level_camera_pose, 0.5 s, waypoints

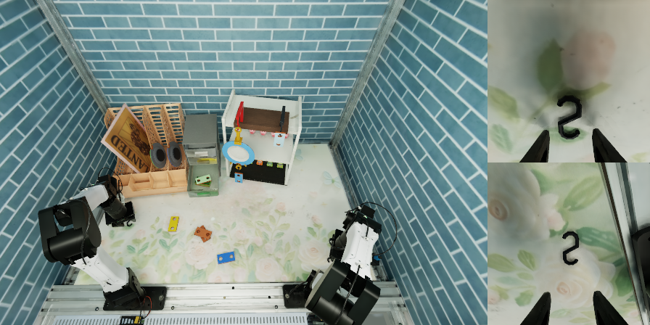R 334 824 252, -1 100 0, -40 -1 -92, 43. L -480 875 397, 0 100 1, 90 0 44, 43. Camera 894, 0 77 64, 100 -1 0
R584706313499600500460499408043 L380719349500600501590500544043

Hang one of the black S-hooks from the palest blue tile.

R584706313499600500460500408042 L380720349499600501590500544042
